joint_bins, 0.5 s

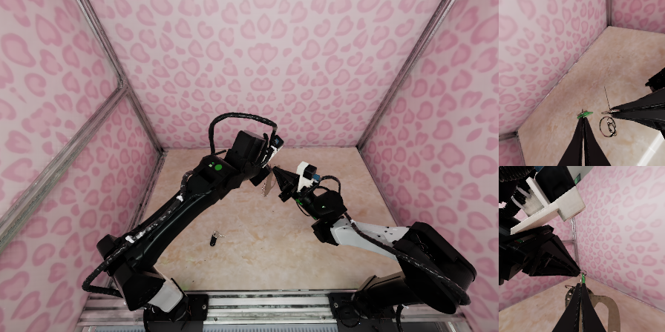R joints 34 88 37 71 -12 11, 341 -28 308, 64 70 32, 76 -65 -10, 2. L joints -41 93 99 -45 -9 19, 362 21 320, 68 -39 -62, -68 -65 -34, 2. Camera -49 60 800, 64 0 -77, -1 -100 -1

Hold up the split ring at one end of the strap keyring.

128 128 128 128 128 128 0 128 128 128 128 128 128 0
